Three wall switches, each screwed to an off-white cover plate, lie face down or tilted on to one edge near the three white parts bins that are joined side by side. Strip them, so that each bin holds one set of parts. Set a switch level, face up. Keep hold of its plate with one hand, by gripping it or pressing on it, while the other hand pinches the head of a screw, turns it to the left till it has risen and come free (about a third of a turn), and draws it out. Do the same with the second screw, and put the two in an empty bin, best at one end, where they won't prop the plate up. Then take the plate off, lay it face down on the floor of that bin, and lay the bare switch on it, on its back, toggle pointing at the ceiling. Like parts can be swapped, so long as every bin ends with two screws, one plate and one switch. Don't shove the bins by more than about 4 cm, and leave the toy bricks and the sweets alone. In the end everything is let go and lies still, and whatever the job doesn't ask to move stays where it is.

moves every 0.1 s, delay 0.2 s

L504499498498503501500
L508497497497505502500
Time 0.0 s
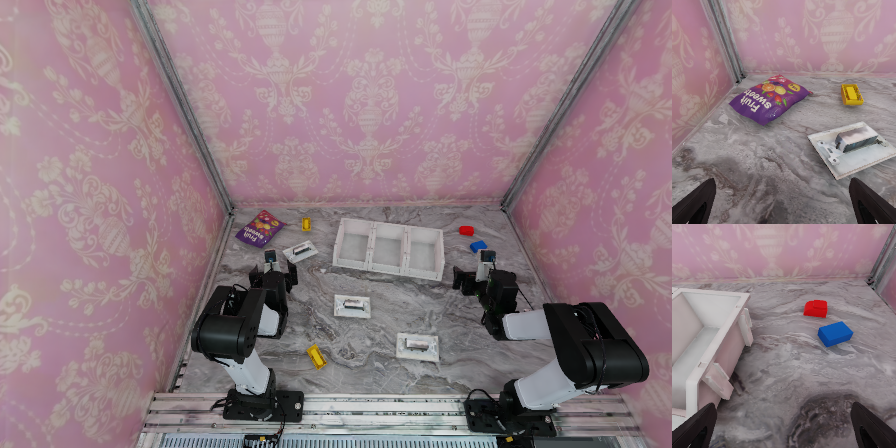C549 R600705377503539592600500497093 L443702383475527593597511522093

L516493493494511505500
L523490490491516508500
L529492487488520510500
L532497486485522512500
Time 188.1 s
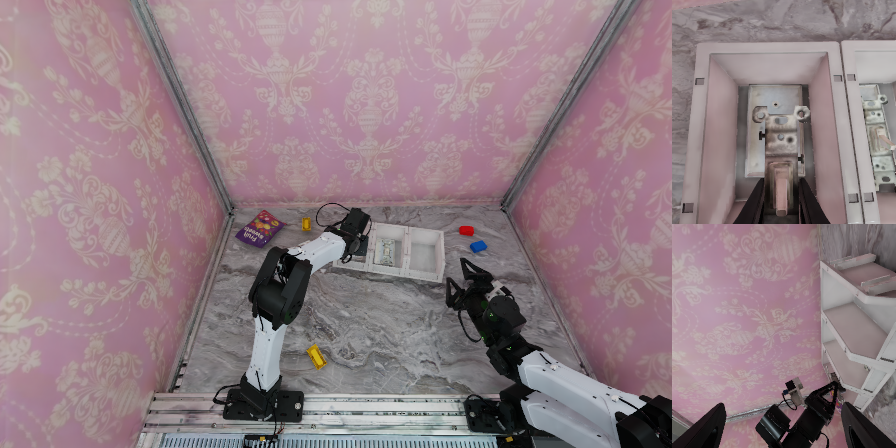C549 R577678360484510598478597487080 L511706404517580558597497476022

L497505505
L499501503
L500498502
hold
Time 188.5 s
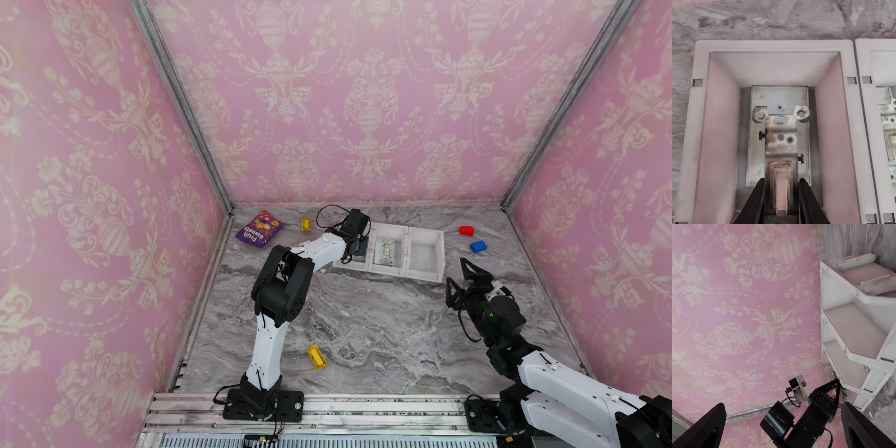C549 R577678360484510598478597487080 L510709406515579559597498477022

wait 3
L500503501
L500507502499500501490
L501515506498499501490
L501522509497499502490
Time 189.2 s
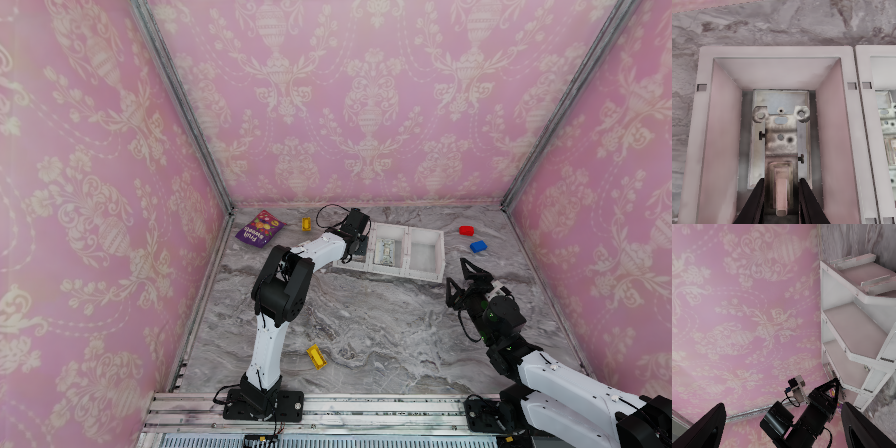C549 R577678360484510598478597487080 L510709406515579559597498478022

L500526510496499502490
L498526510496499502490
L498521507497499502490
L499516504497499502490
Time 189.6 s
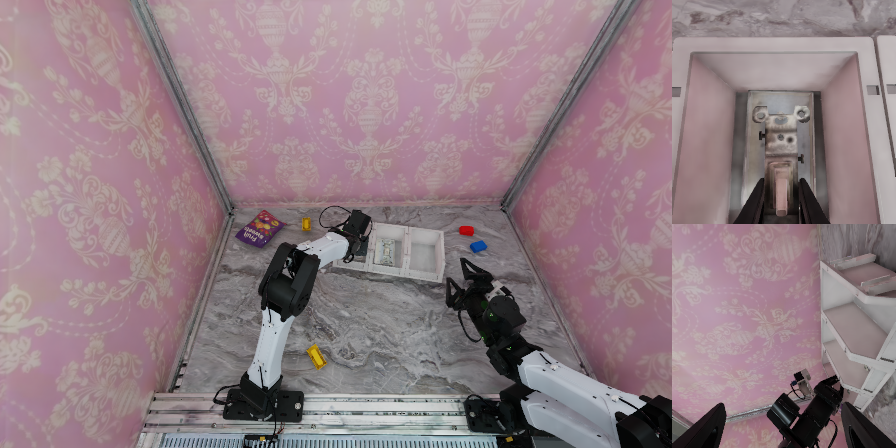C549 R577678360484510598478597487080 L511715409513581558598499478022

L500511501
L500508500
L499507498
L498506497
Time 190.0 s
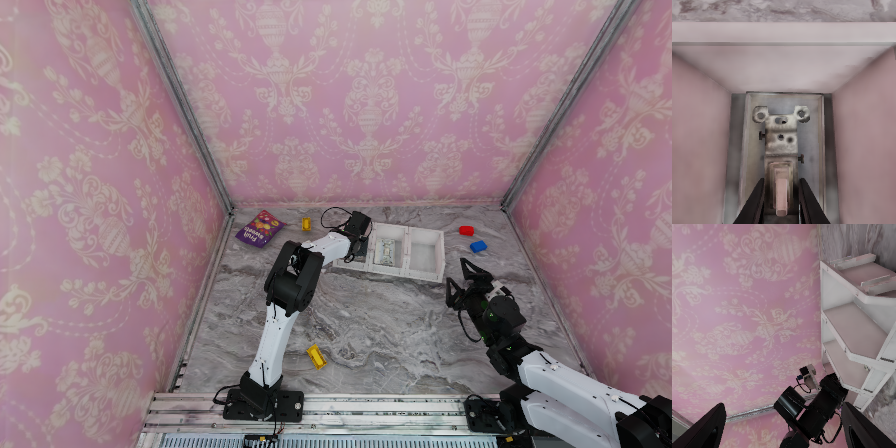C549 R577678360484510598478597487080 L511719412512582557598500479022

L498505497
L499504498
L498504498498500501514
L498504498498500501509
L498505497498500501507
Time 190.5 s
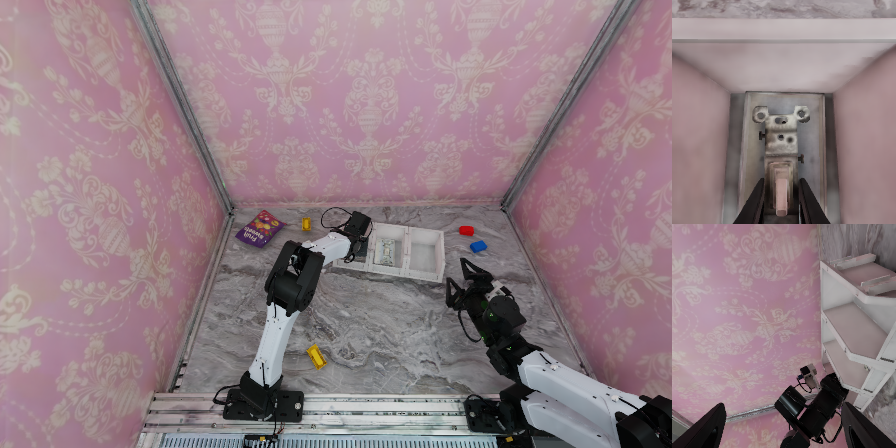C549 R577678360484510598478597487080 L511720412512582557598500479022

L498506496
L497507495
L497506496
L497506496
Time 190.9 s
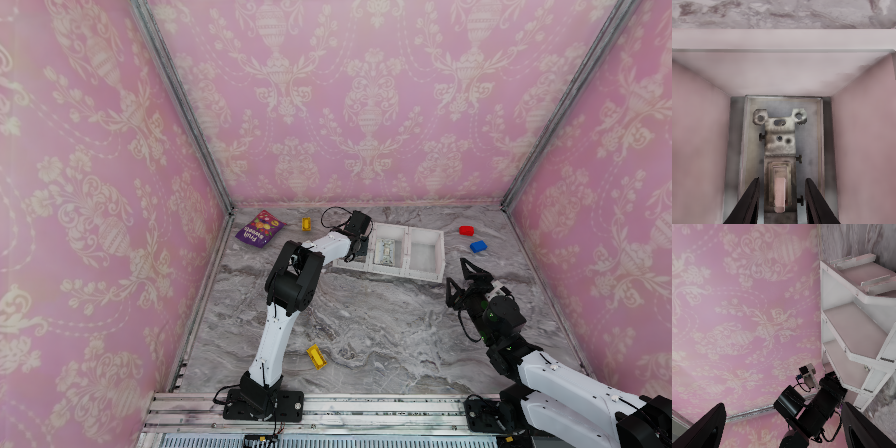C549 R577678360484510598478597487080 L512719412512581557598500479030

L498506496
L498505497
L499499495
L499493493
L498483488
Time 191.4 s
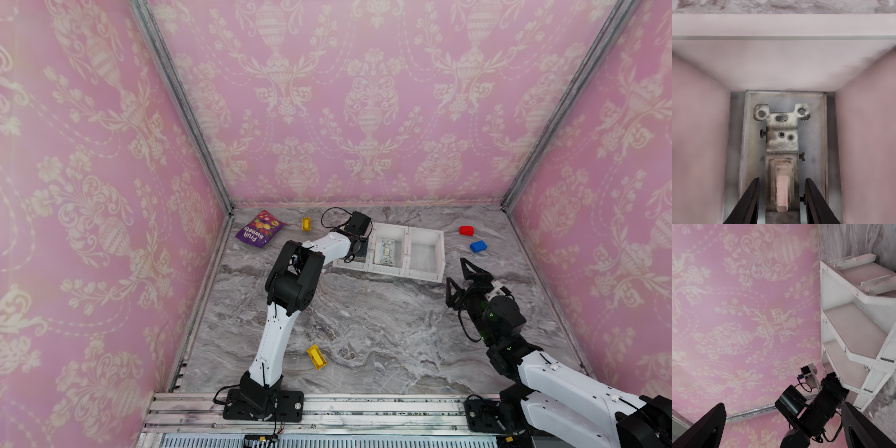C549 R577678360484510598478597487080 L511720412511582556598501479030

L497471483
L496456474
L496442468503500498500
L491438465503502498500
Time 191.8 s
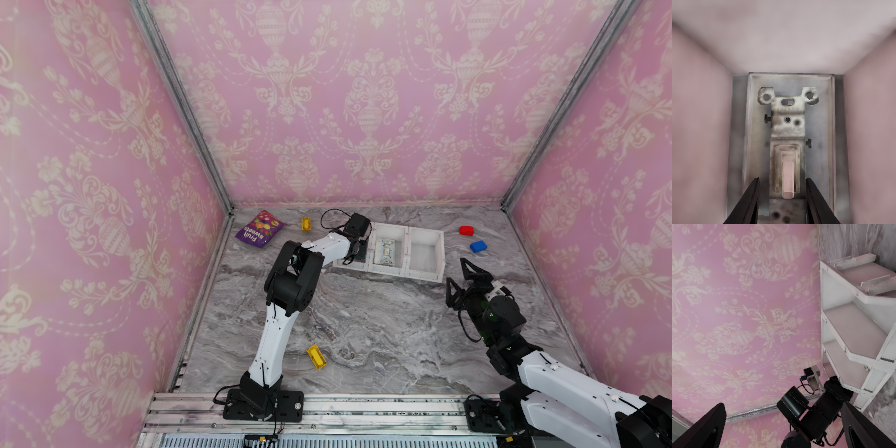C549 R577678360484510598478597487080 L509721408509585552598502479030

L487442464502505498500
L476455477500510500500
L469467489497515502500
L470478498497516502500
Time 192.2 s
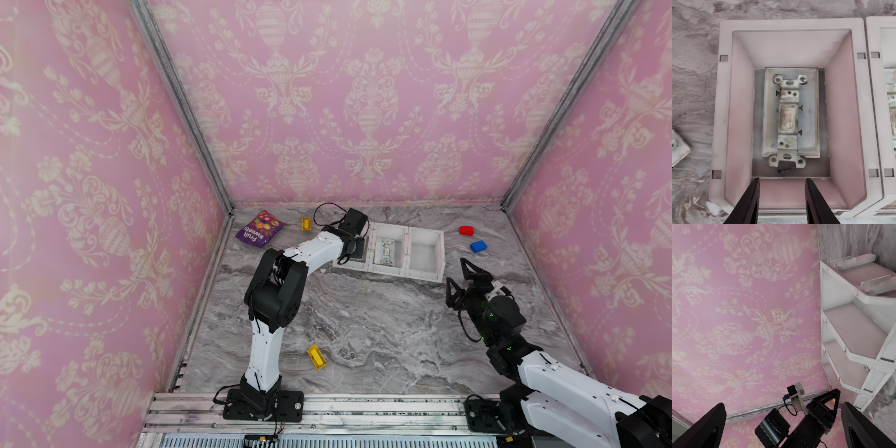C549 R577678360484510598478597487080 L505702398512583554597502476030

L469484501496519503520
L473480503497523502520
L480476504499523500511
L477478507499523500500
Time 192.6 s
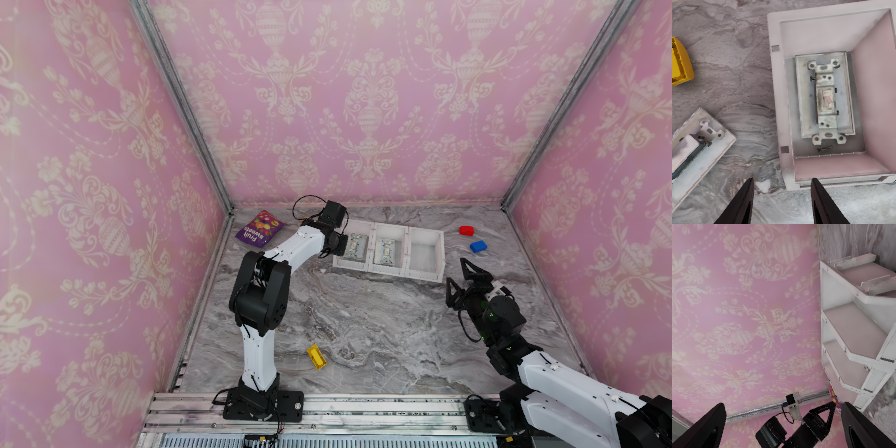C549 R577678360484510598478597487080 L491702399513588546594505465049

L475486507498525501500
L480491505498524501500
L479502505497524501500
L479512503496525501500
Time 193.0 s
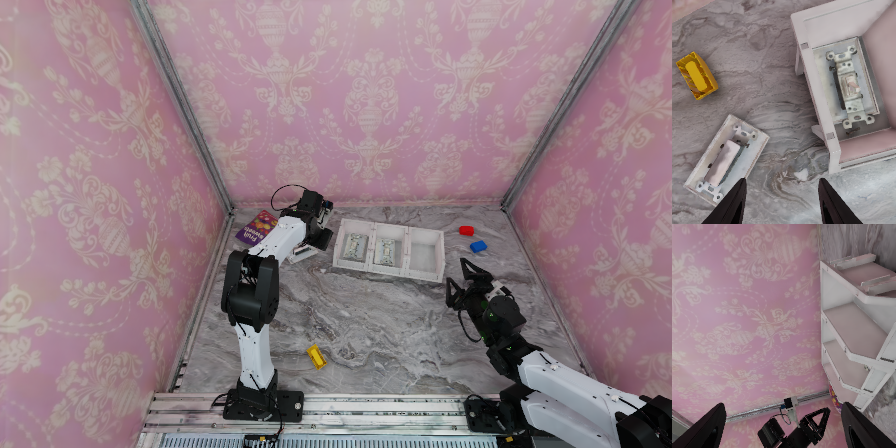C549 R577678360484510598478597487080 L480697403518589543587506452049

L480513504496524501500
L480513505497522500500
L485510505498520499500
L490507504499519499500
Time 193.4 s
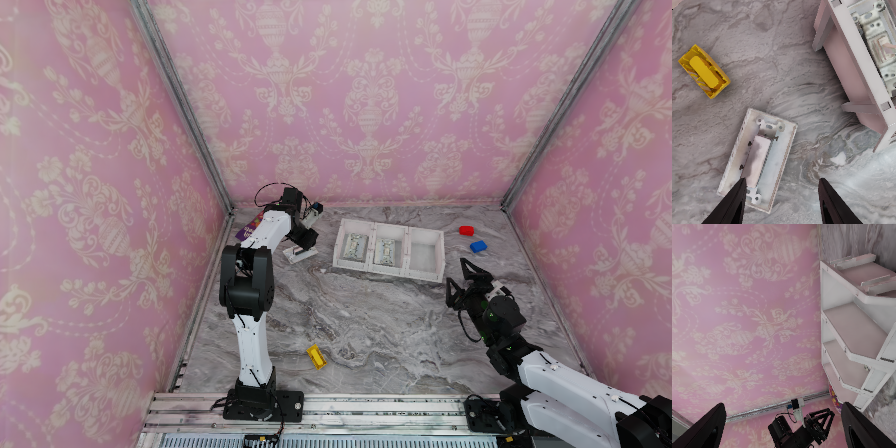C549 R577678360484510598478597487080 L468704406521592533576506435049

L494505503499516498500
L497503502499514498500
L501500501500511497500
L502499500500509497500
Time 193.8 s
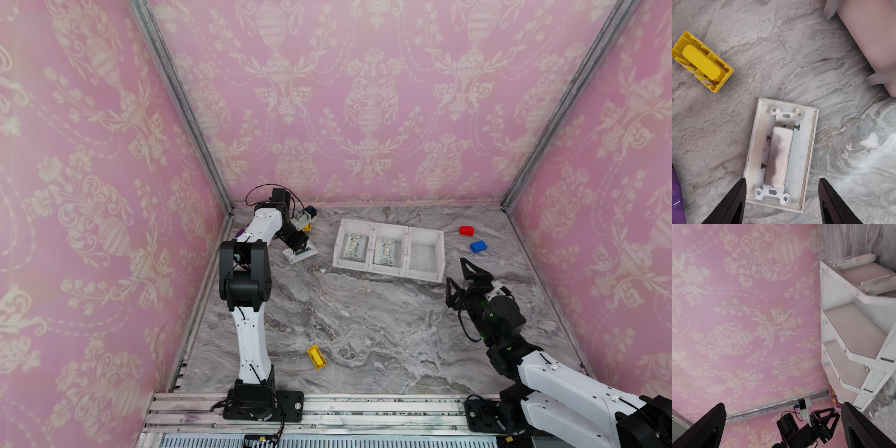C549 R577678360484510598478597487080 L462708408523593528567506426049

L502499500500508496500
L502499502500507496500
L501499503500507496500
L501499502500507497500
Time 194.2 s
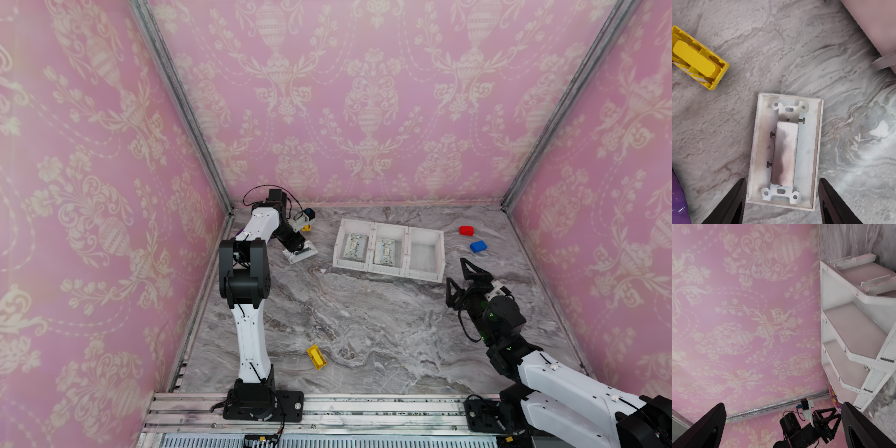C549 R577678360484510598478597487080 L460710408524594526563505422049

L502499501500506497500
L504497500500505496500
L506495500501504496500
L507494501501503495500
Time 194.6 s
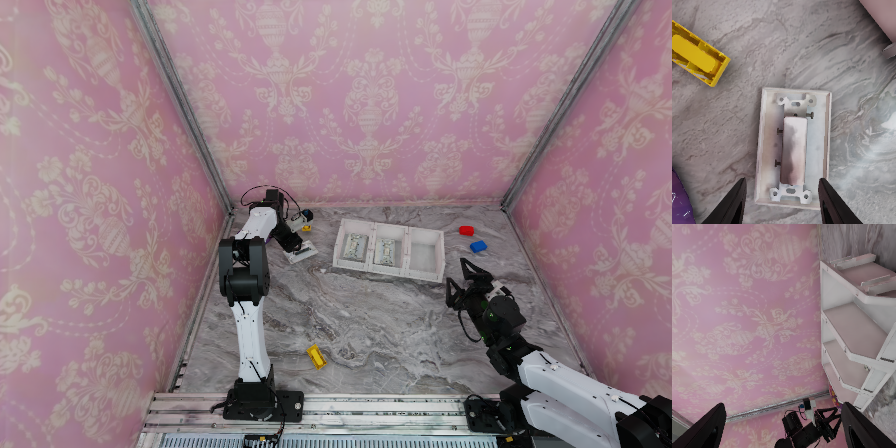C549 R577678360484510598478597487080 L458712408524594524560505420049

L508493501501503495500
L508493501501503495500
L508493501501502496500
L507495500501502496500
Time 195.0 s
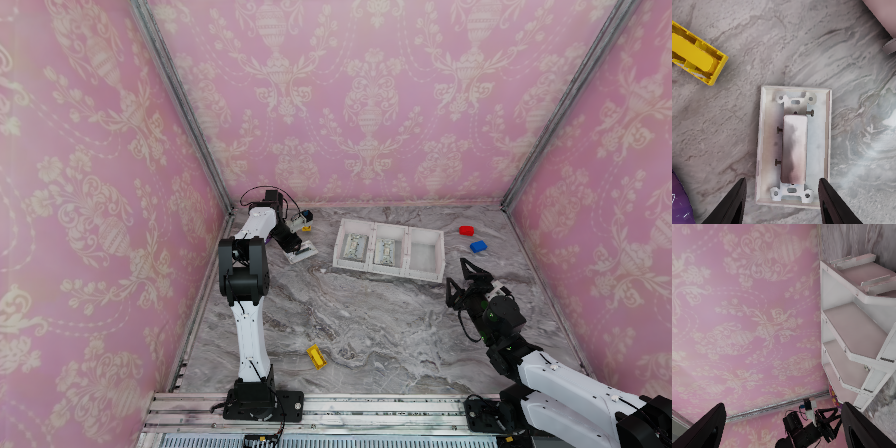C549 R577678360484510598478597487080 L458711408525594524559505419049

L505497500
L503498500
L502498500
hold
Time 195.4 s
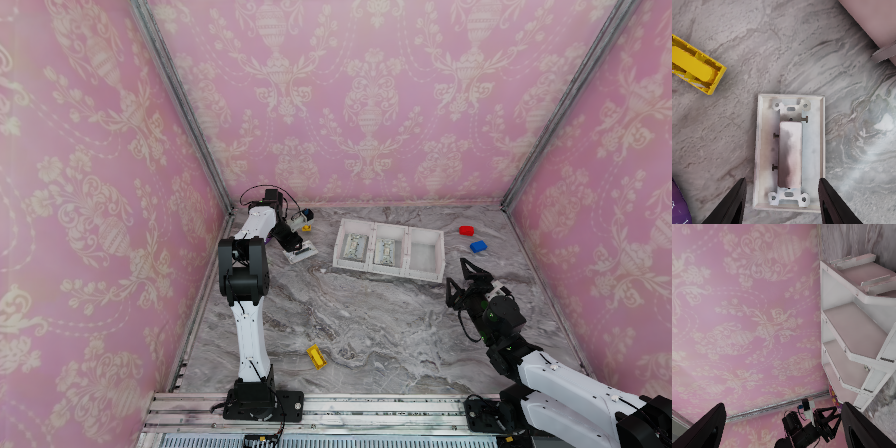C549 R577678360484510598478597487080 L460711408529593524557503418049

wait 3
L500503500
L501506500
L503514500499501501500
L505521499
L505522499498502501500
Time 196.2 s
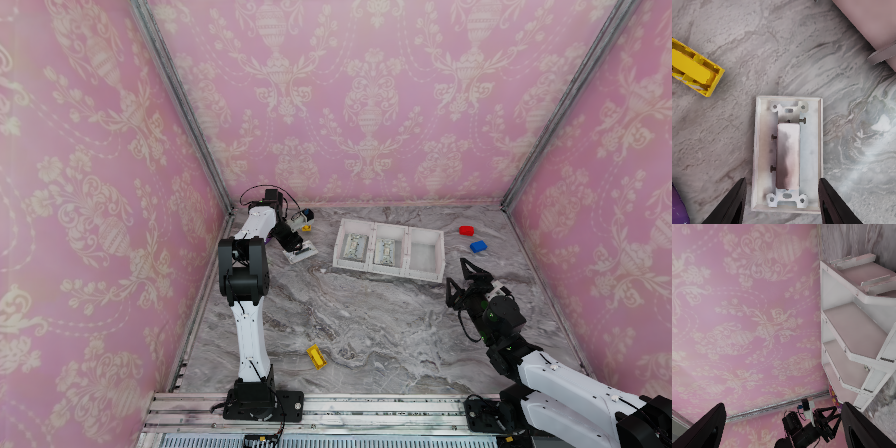C549 R577678360484510598478597487080 L460711409529593524557503418049

L505525499498502501500
L505524499497502501500
L506521500498502501500
L505519500
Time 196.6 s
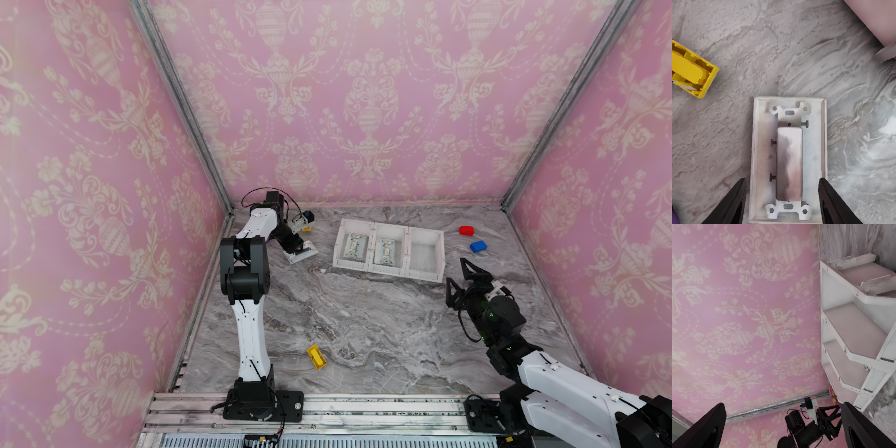C549 R577678360484510598478597487080 L460715409529593523557502418049

L505516500
L504512500
L503511499
L502511498
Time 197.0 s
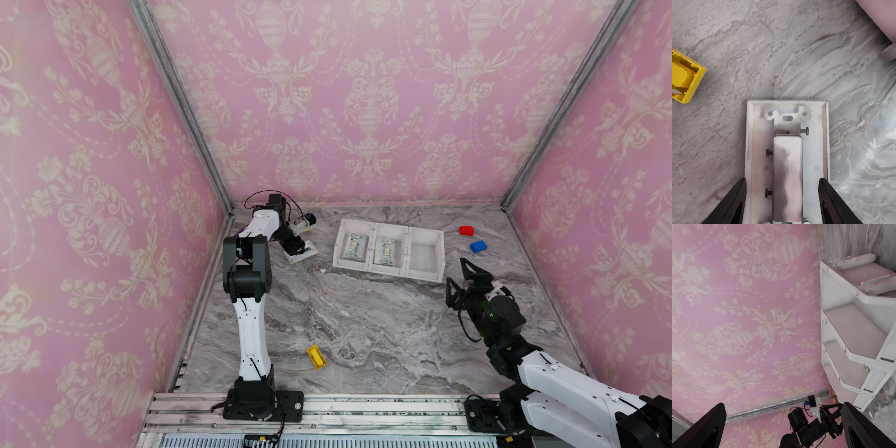C549 R577678360484510598478597487080 L461717409529593522556502417049

L502511498
L502511497
L502511497
L502510497498501501460
L501508498498500501460
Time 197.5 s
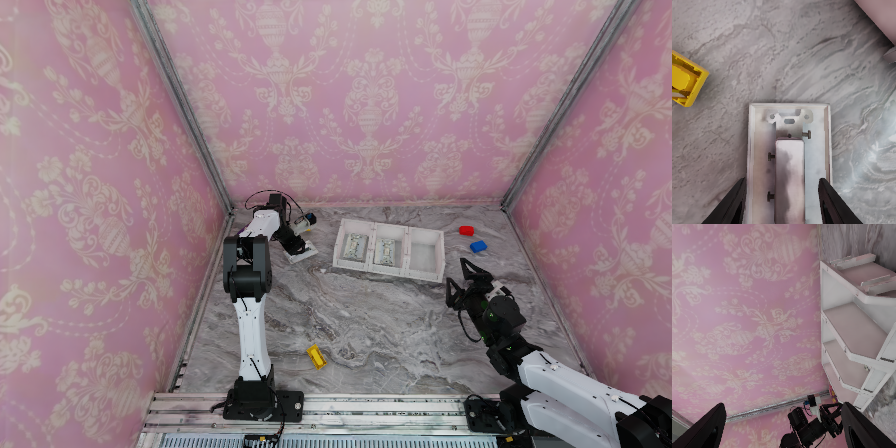C549 R577678360484510598478597487080 L462718410529593522556502417049

L500504499499500501469
L498503499499500501480
L498503499499500501480
L498502499499500501480
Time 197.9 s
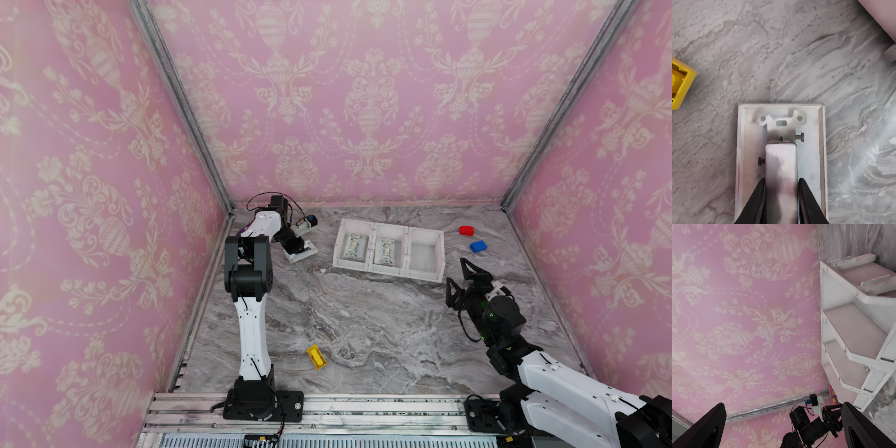C549 R577678360484510598478597487080 L462719409530593521555501417021

L498500499
L499497499
L499495499
L499493499
L499493500
L499493500
L499493500
L499493500
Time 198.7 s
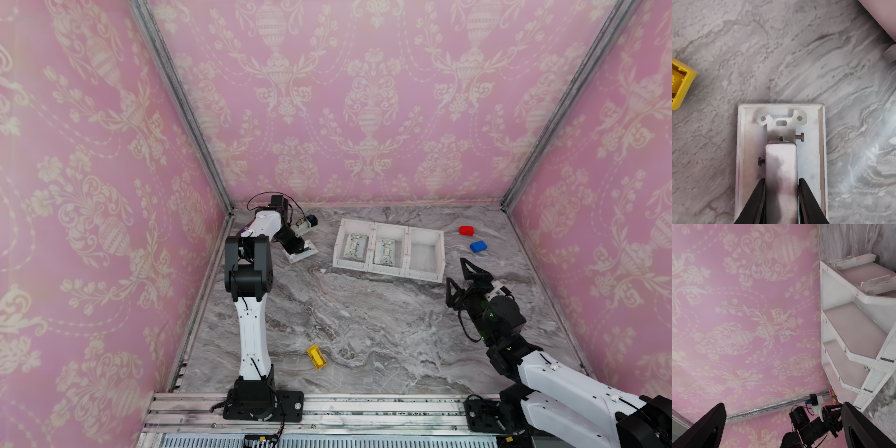C549 R577678360484510598478597487080 L462719409529593521555501417021

L499493500
L499493500
L499493501
L499493501
L500494502
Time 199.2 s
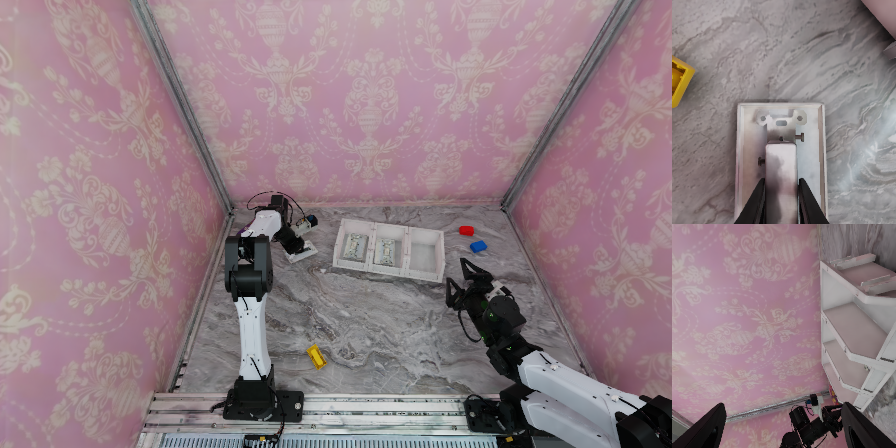C549 R577678360484510598478597487080 L462719409528594519555501417021

L501495503
L501495504
L501495504
L501496503
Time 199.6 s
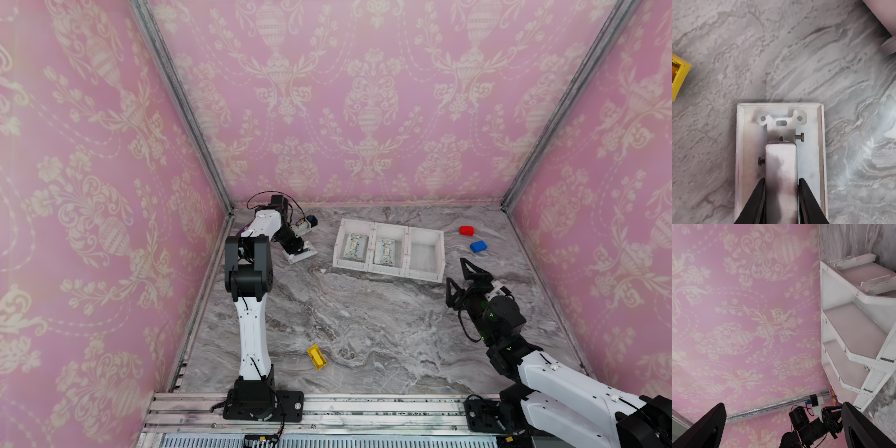C549 R577678360484510598478597487080 L462719408528594518555500417021

L501497502
L500498501
L501498501
L501498501
L501498501
L501498501
L501498501
L501498501
L501498501
L501498500
hold
L500492500
L500486500
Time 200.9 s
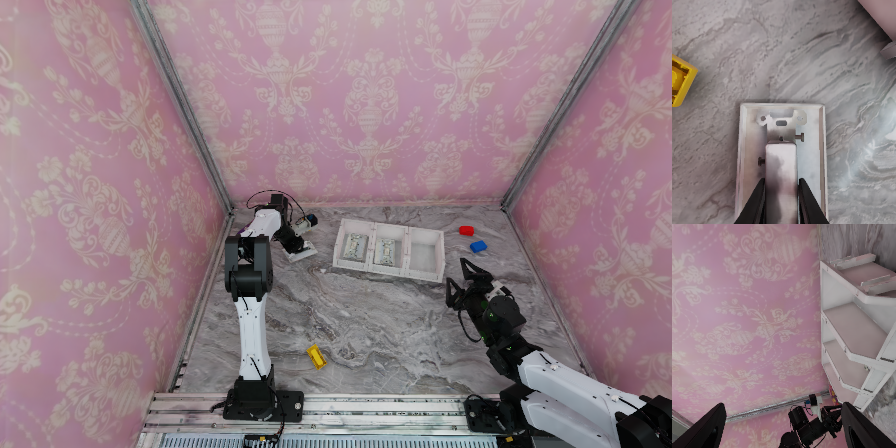C549 R577678360484510598478597487080 L462718409529594520555501417021

L504473494499498497490
L507461487498496495490
L507465486498495495490
L511464479497492493490
L515468472496489490490
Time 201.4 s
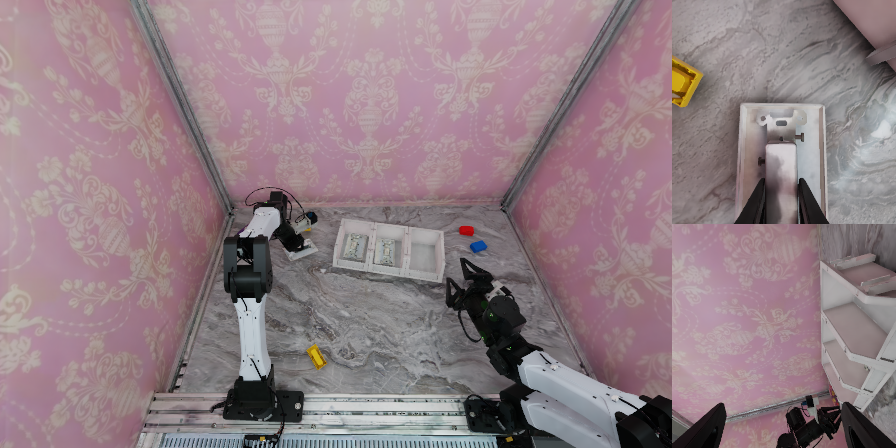C549 R577678360484510598478597487080 L463711407531593520556499417021

L518474466493488488490
L521475462492487486490
L522475464492486485490
L521477465492486486490
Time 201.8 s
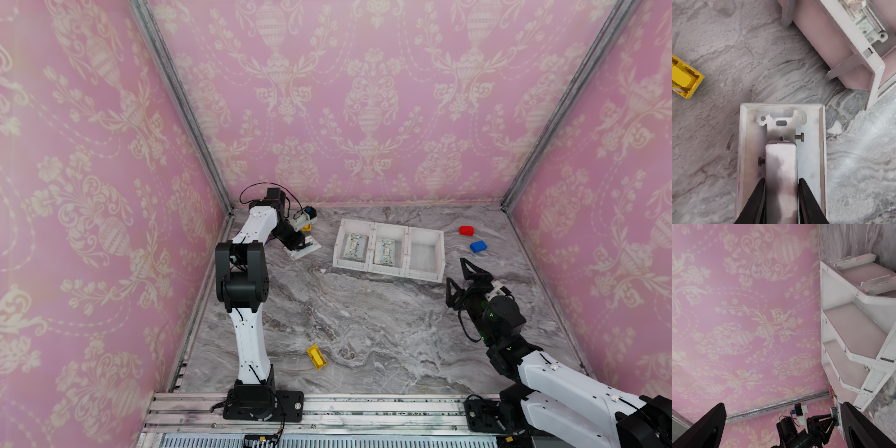C549 R577678360484510598478597487080 L467702400537590521563492423021

L522476467492485485490
L523475468493485484490
L521479471493486485490
L522478471493485484490
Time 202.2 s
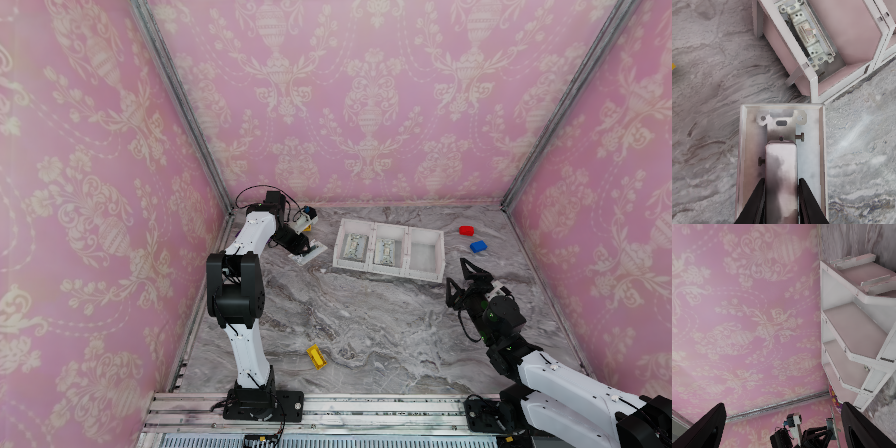C549 R577678360484510598478597487080 L473694389546586521571478433021

L524477472493484483490
L521482476493486485490
L523480476493485484490
L525480476493483483490
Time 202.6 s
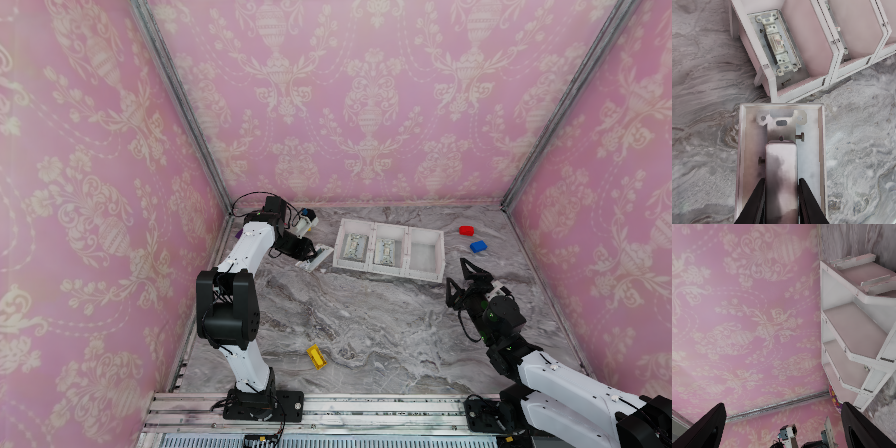C549 R577678360484510598478597487080 L479687379555580523575465444021

L520486480494486486490
L522484481494485484490
L524483483493483482490
L527485480492481480490
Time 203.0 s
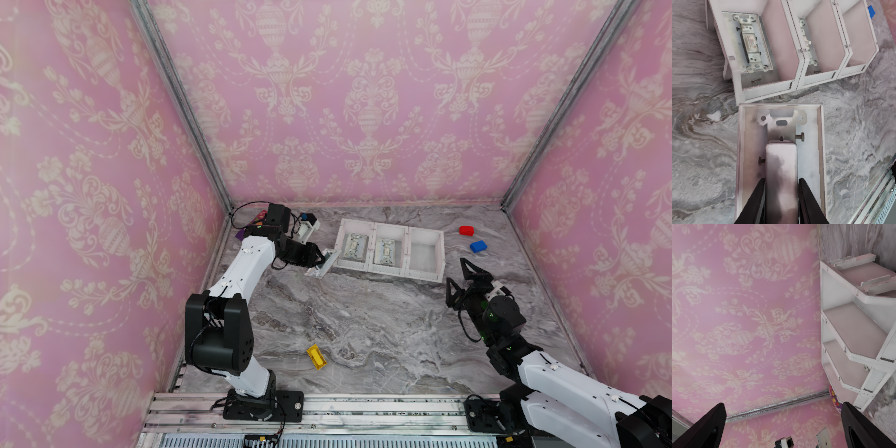C549 R577678360484510598478597487080 L486682372562574527576452456021

L530483480492480478490
L530483486493479478490
L530485492492478477490
L529488497492477477490
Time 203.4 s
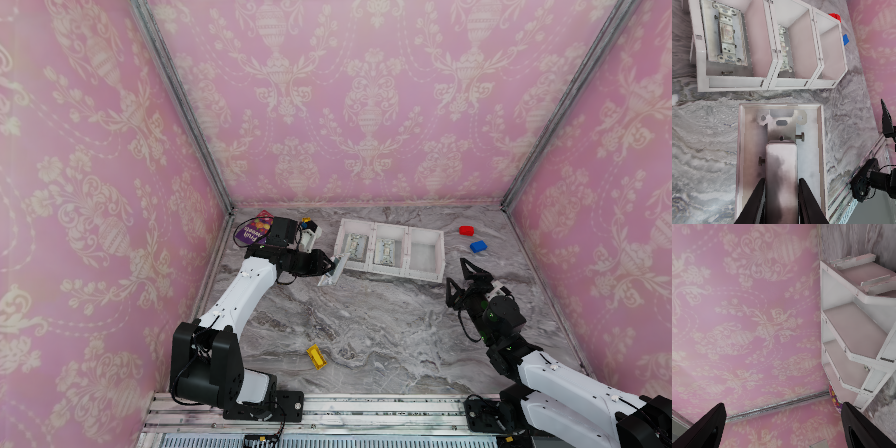C549 R577678360484510598478597487080 L494679362569565532572436473021

L528491501493476478490
R493500496500497500500 L526492505494475479490
R486500491500495500500 L526491509495474478490
R474500484500490500513 L523491514496474479490
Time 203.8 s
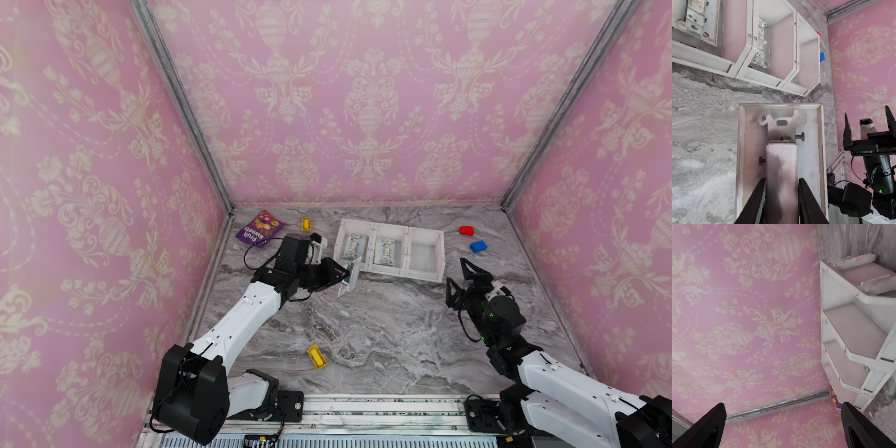C549 R577678360484510598478597487080 L504679356575555537561421492021

R466502479499486500513 L520490516498474480490
R467505479498487499507 L515489518499476482490
R467508478498487499500 L514489519500477482490
R465508477498486499500 L514491519500478483490
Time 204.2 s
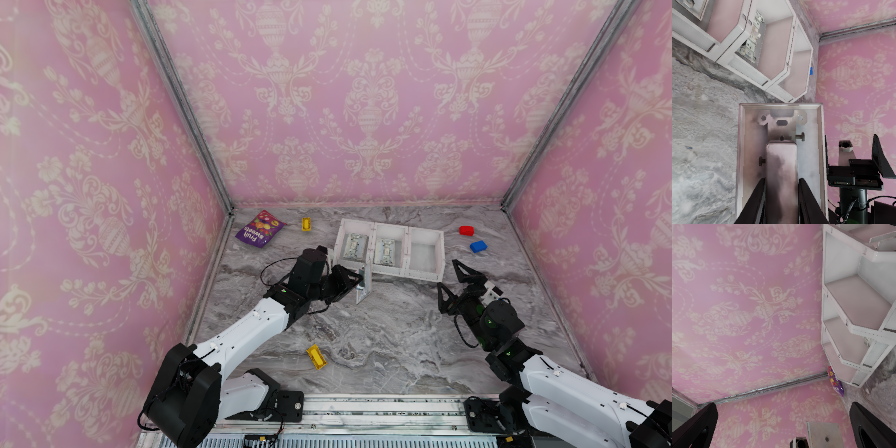C549 R568676355472508596478597486092 L511681354576548544550414507021

R466508477498486498500 L515495517499479483490
R467505478499487499500 L514498517499479483490
R466504478499487499500 L513497517499479483490
R467503479499487499500 L512495517500479483490
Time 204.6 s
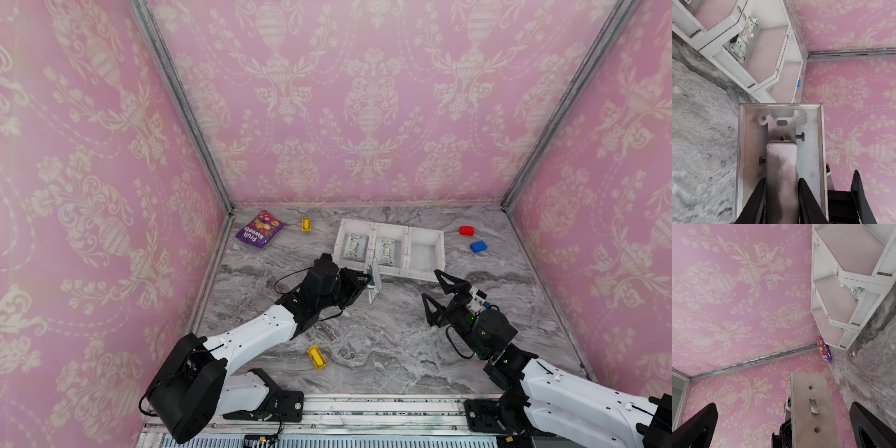C549 R554677347453509588482597481092 L518682354574540554536409519021

R479501487500492499500 L507491517501483486490
R482498495501495501500 L502490516502485488490
R481495499502495501500 L500491515503487490490
R478493500502495502500 L500494513502488492490
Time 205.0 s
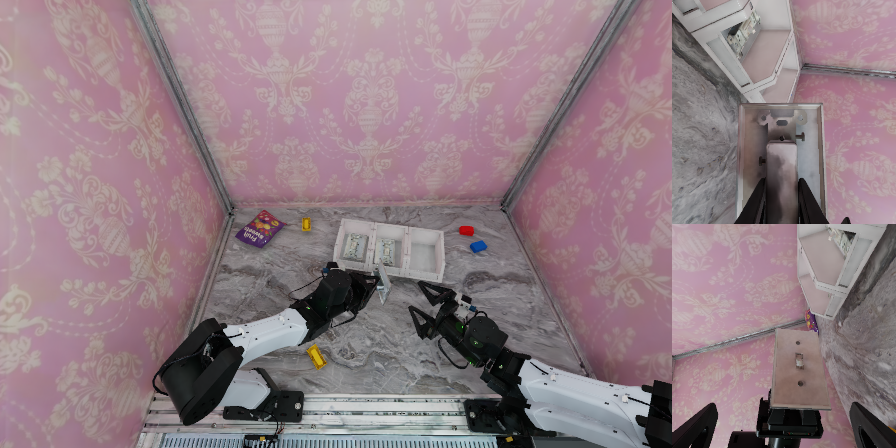C549 R546680341443512581487596477092 L523683355572535560525406525021

R479488501503495503500 L500497510502490493490
R481483501504496505500 L499497509502491494490
R487482501504497505500 L498496509502492495490
R489486503503498504500 L497496509502492496490
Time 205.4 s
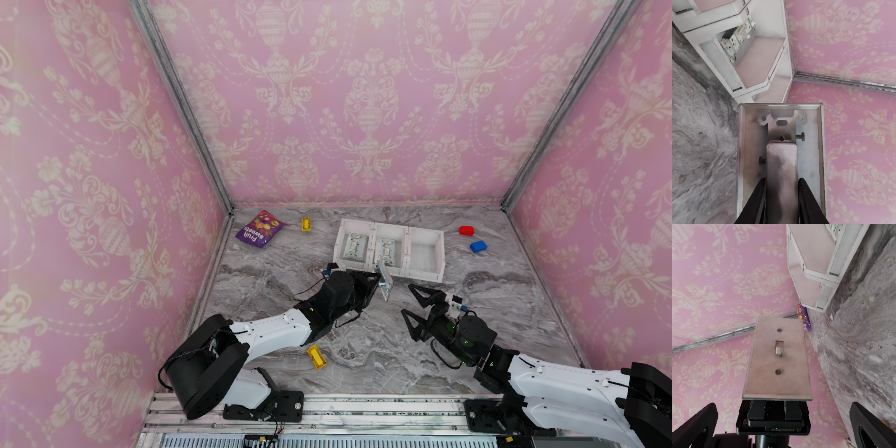C549 R540682341440514578490596474092 L524683357570532564519406527021

R491487505503498503500 L497496508503493497490
R489489507503499503500 L497497508503494497490
R490489507503499503500 L497497508503494497490
R490489507503499503500 L497497507502495497490
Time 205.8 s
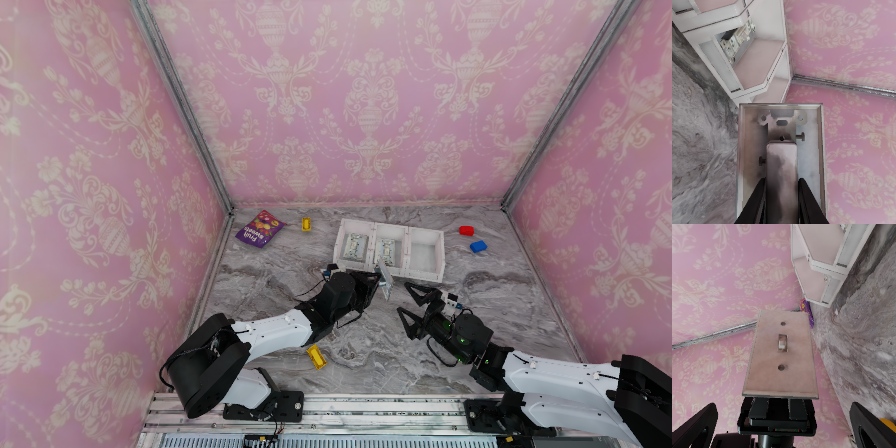C549 R538681342439514578490596475092 L524683357569532565517405527021

R493487506503499503500 L498497504502497498490
R494487504503499503500 L499497502
R496488503503500503500
R497490503502500502500
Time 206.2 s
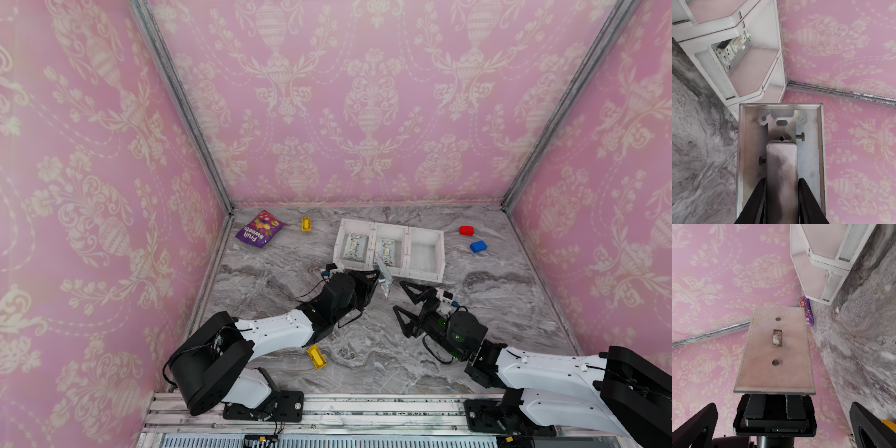C549 R535681343437513577490596475092 L523682359567529569514404526021

R498490503502500502500 L500502499
R498491502 L500502499
R499493502 L500502499
R500496501
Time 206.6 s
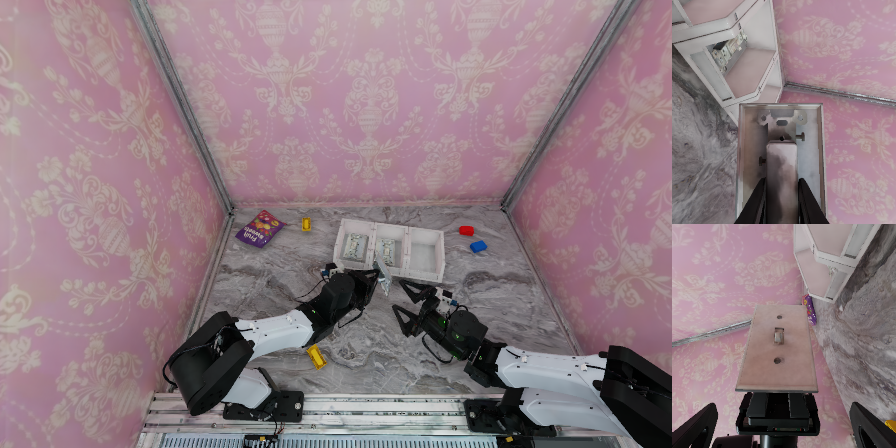C549 R535680343437512577488596476092 L523682359566528569513404525021

R500496501
R500497501
hold
hold
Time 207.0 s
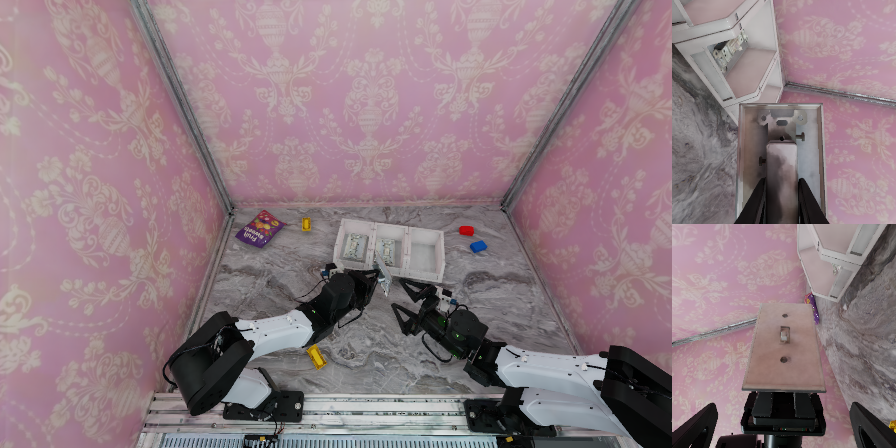C549 R535679343437511577488596476092 L523682359566528569513404525021

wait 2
R499500502
R497501504500501500500
R493502509499503499500
R491504511498504498500
R493504510498503499500
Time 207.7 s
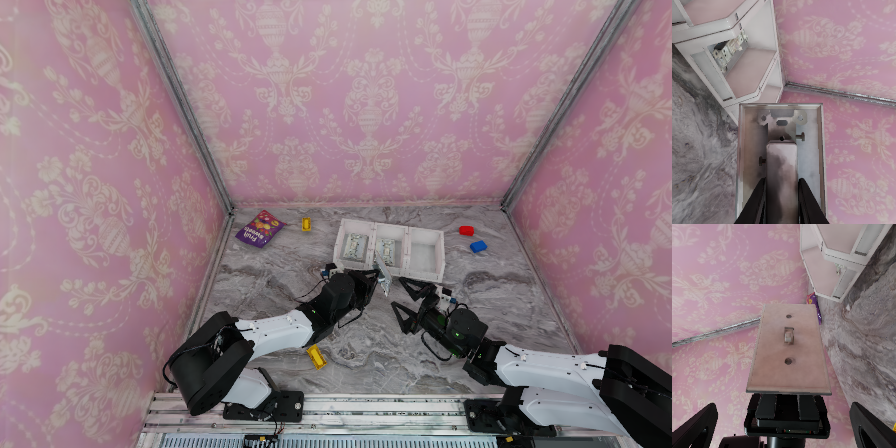C549 R534679344437511577487596477092 L523682359566528569513404525021

R496505509498504499500
R497506508498504499500
R496505508498504499500
R496504508498504499500
